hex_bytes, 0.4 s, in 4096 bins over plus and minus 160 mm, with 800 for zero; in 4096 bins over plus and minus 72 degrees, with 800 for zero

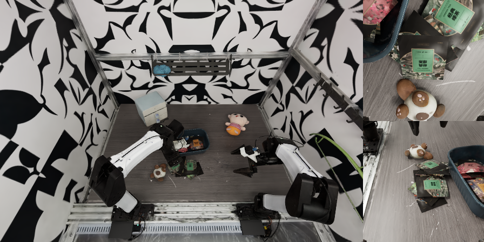R 257 698 310, -91 40 6, 7 0 100, 86. L -49 735 354, 11 99 5, 49 -1 -87, 86. Camera 883, 0 78 63, 100 0 0

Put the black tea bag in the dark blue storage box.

8008008008008008000027AC7D8A1F7CC8AE809000
